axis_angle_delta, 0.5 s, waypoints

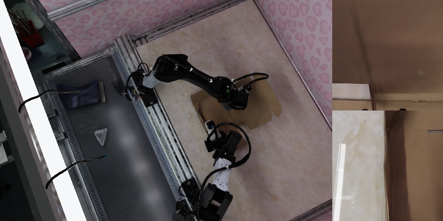R 188 -49 41, 0 66 -75, 100 0 0, 2. L 347 55 63, 36 1 -93, 3 -100 0, 25. Camera -79 -133 1386, 9 20 -98, 91 -42 0

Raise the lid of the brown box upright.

right gripper: 0.0
left position: -1.6 0.7 -1.2; rotation: 0.04 1.00 -0.03 24.8; gripper: 2.6
